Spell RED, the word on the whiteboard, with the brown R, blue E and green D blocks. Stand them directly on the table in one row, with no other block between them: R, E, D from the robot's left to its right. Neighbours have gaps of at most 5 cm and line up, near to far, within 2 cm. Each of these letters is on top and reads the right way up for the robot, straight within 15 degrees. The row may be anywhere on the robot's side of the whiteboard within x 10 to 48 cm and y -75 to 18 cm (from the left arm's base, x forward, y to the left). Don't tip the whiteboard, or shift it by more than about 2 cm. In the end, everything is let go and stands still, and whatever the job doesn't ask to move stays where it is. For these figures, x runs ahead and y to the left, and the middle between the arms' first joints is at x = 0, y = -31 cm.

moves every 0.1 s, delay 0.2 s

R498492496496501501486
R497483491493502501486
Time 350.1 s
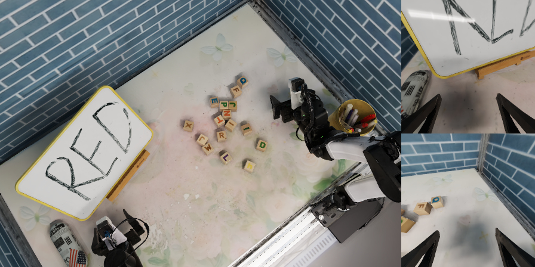C574 R567761361470546583594499535094 L429761259450544575584503555094

R491475480484505503479
R486471472476509505486
R483486455461516504478
R487508438447522501484
R491525420436530496491
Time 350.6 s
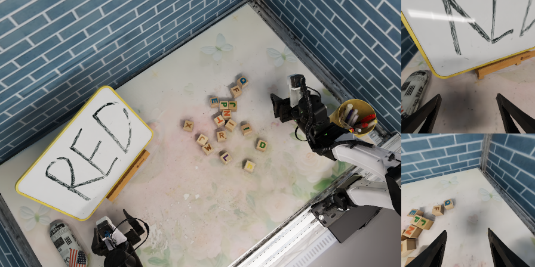C574 R561751356468554578594509533066 L429761259450544575584503555094

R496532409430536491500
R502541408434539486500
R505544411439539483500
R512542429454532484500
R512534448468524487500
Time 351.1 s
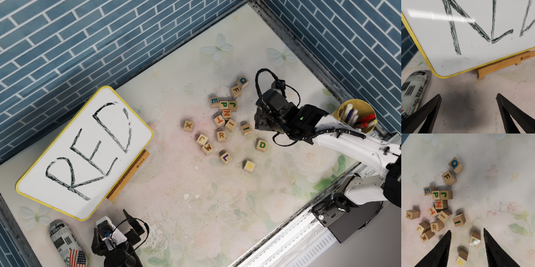C574 R547755333484593532598519493055 L429761259450544575584503555094

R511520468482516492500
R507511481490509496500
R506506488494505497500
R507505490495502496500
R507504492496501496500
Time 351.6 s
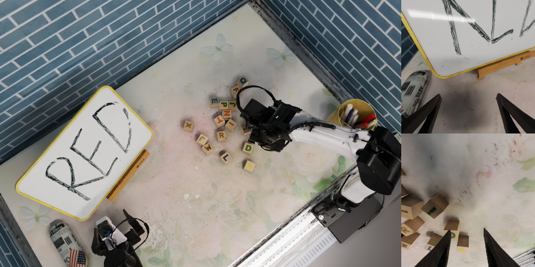C574 R547766319497600503594504466055 L429761259450544575584503555094

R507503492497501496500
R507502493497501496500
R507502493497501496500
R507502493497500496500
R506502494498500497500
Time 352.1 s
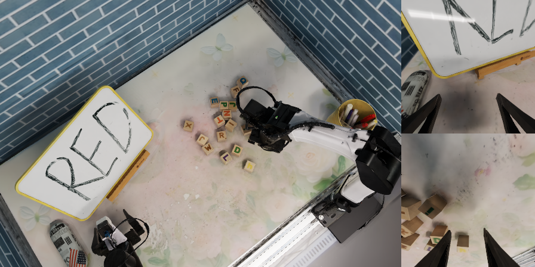C574 R548767318497600502593503465055 L429761259450544575584503555094

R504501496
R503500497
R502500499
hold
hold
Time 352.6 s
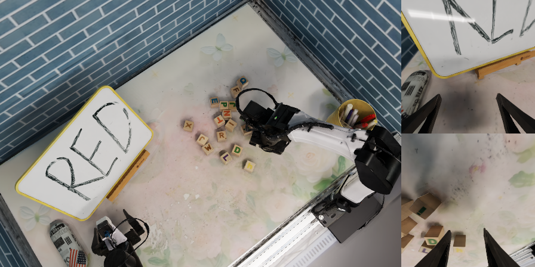C574 R549767317500600500593500464055 L429761259450544575584503555094

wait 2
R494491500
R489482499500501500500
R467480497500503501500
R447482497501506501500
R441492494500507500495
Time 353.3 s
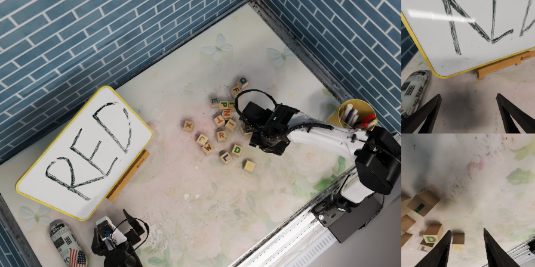C574 R548765316501600499593499464055 L429761259450544575584503555094

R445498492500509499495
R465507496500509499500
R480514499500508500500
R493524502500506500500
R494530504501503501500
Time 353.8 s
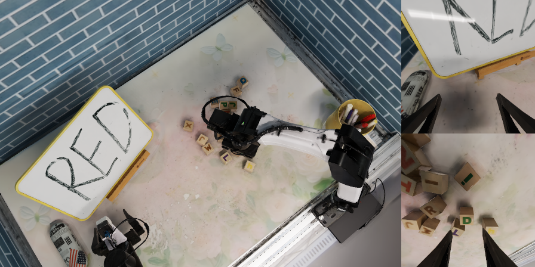C574 R527764313501600500592499460051 L429761259450544575584503555094

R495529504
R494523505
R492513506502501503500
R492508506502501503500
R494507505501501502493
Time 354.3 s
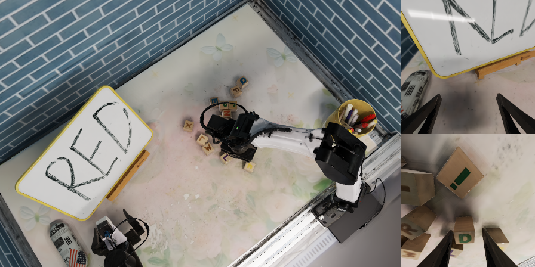C574 R527773312503600499590497457051 L429761259450544575584503555094

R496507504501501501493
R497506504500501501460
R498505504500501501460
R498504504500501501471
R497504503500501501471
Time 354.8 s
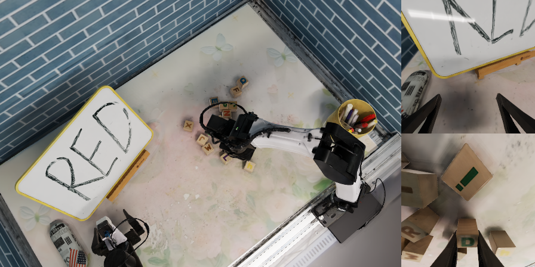C574 R526774313501600500590499457029 L429761259450544575584503555094

R497504502500500501471
R497495502
R497486502
R497470502
R498455502
R500459501
R504469499
R507479498
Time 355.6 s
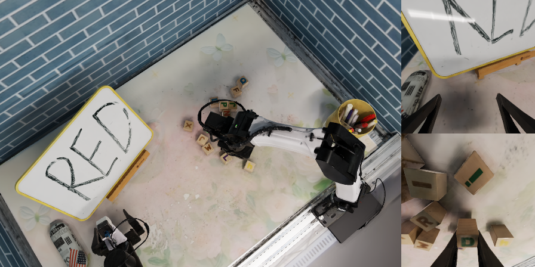C574 R524769314500600500590500457029 L429761259450544575584503555094

R505481499
R502481500
R500482501
R499486502
R499493501
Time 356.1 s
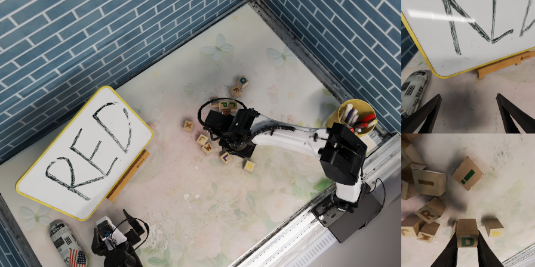C574 R526766313502600499590498457029 L429761259450544575584503555094

hold
R500503501
R500503501
R500503501
R500503501
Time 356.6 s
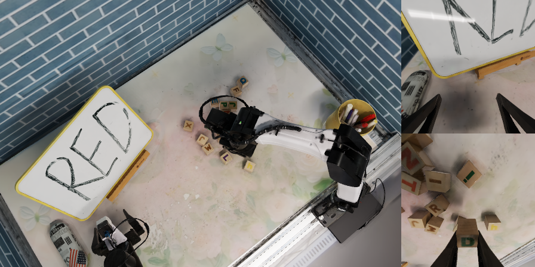C574 R525762313500600499590500457029 L429761259450544575584503555094

R500503500
R499503500
R499503500
R499503500
R499503500
R499503500
R500503500
R500503500
R501503500
R501503500
R501502499
R501502499
hold
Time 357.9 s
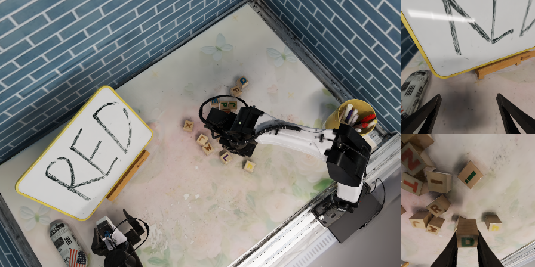C574 R525763313500600500590500457029 L429761259450544575584503555094

hold
R502492497500498499490
R502483493500497499490
R505475477500488499490
R505468461501479500490
R508470440501466501490
R514475427501459502490
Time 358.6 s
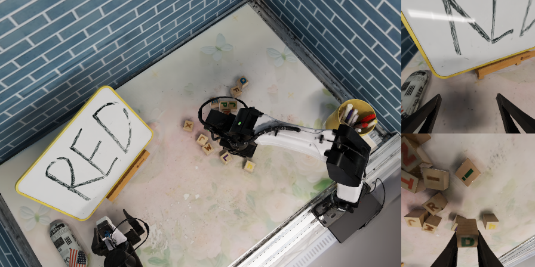C574 R526761310502600499592498461029 L429761259450544575584503555094

R519485421501455501490
R518490421501453500490
R515493424501454501490
R513494427501454502490
R511505440500462502490
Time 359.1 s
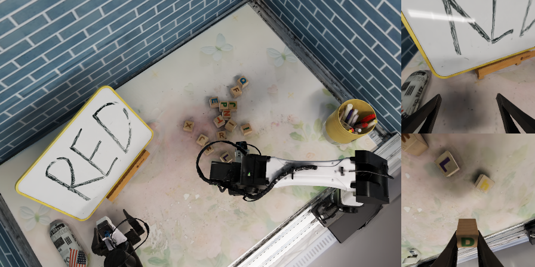C574 R529756279502600499599498516029 L429761259450544575584503555094

R507514453500468503490
R503525473500480504490
R498532487500489504490
R494533495500495504490
R492532497500497504490
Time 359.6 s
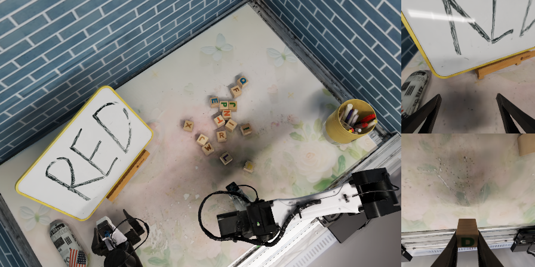C574 R535763257504600500582497557029 L429761259450544575584503555094

R491523497500498505490
R492515497499499505490
R492508497499499505490
R494505498500499503490
R496503498
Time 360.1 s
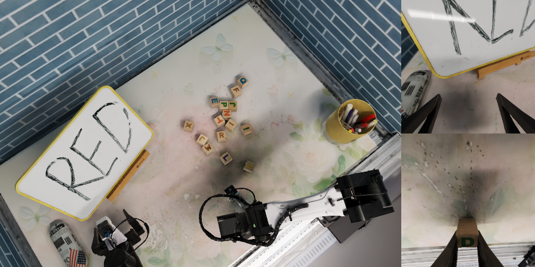C574 R535774257503600500581498559029 L429761259450544575584503555094

R497502498
R497502499500499502522
R497502498500499502522
R497502499500499502519
hold
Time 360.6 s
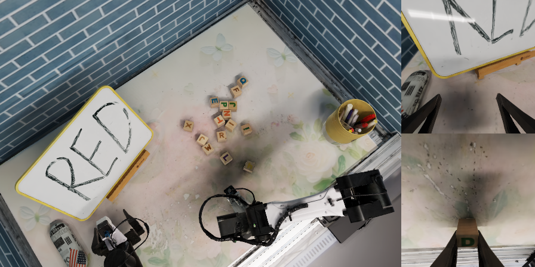C574 R534774257501600499581500559048 L429761259450544575584503555094

hold
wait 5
R498489500
R496480499
R496462500
R496446500
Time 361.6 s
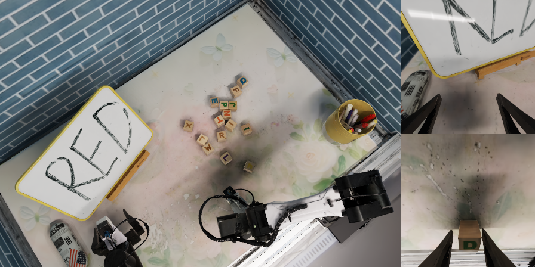C574 R534775257501600500580500560049 L429761259450544575584503555094

R497451513500503501500
R499462526500505500500
R495479549500510498500
R488489567500514498500
R479491576500516499500
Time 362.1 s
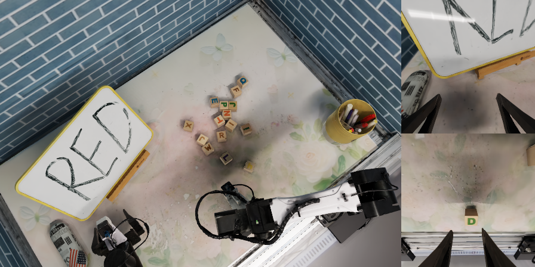C574 R531762260499600499582501558049 L429761259450544575584503555094

R475495578500516499500
R475498577500515499500
R477498578500515499500
R477497578500515499500
R477496578499515499500
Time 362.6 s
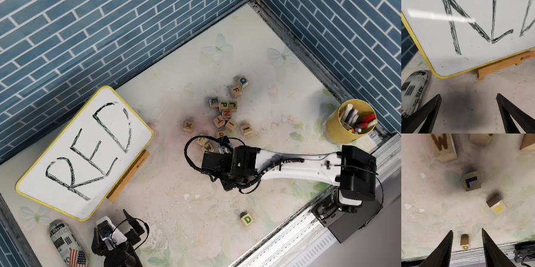C574 R521760295500600500595500533049 L429761259450544575584503555094

R481502567499513499500
R487508555499511498500
R496515532498507497500
R498519516498504498500
R500515505
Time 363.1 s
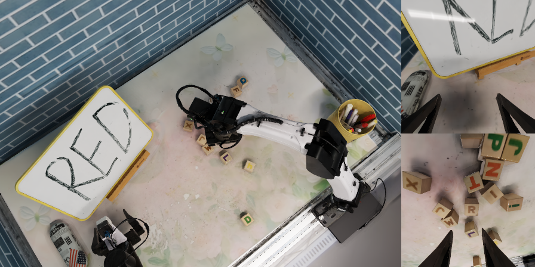C574 R513762323499600501599501514049 L429761259450544575584503555094

R499511503
R499509503
R499507502
R499506502
R499506502
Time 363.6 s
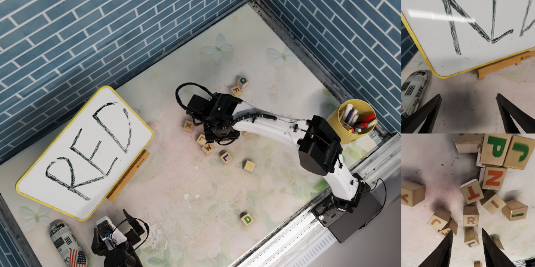C574 R513766324500600500599500513049 L429761259450544575584503555094

R500505502
R500505501
R500505501
R500504501
R500502501
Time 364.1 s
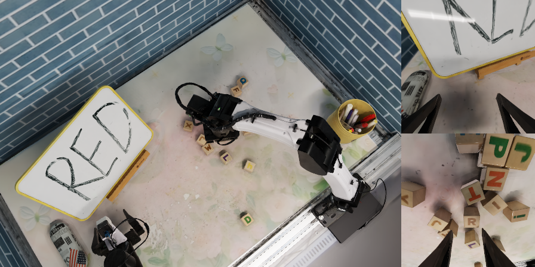C574 R513766324500600500599500513049 L429761259450544575584503555094

hold
hold
hold
hold
hold
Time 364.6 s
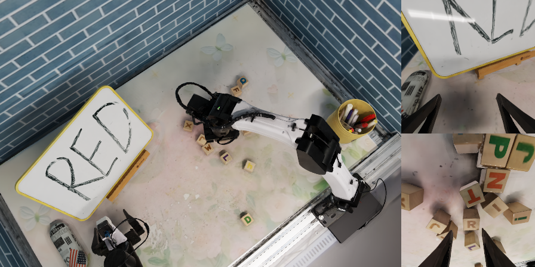C574 R513767324500600500599500513049 L429761259450544575584503555094

hold
R503504497500501500505
R506508494500503500505
R506516494
R501517497501503502500
R495510501503502504500
